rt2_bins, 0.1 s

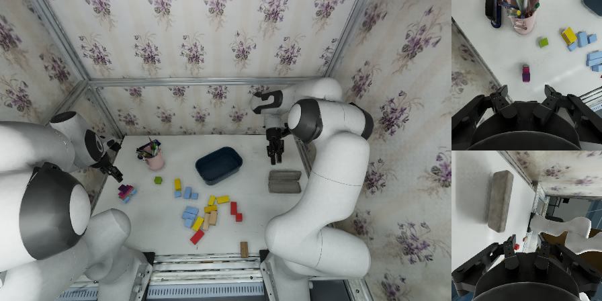R 415 -324 163, -88 -2 -47, -45 -21 87, 51. L 324 406 192, 0 0 -100, -48 -88 0, 85. Camera -124 -66 895, 64 -2 -77, -2 -100 1

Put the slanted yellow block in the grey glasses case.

0 120 147 123 140 111 138 224 128 128 128 128 128 128 0
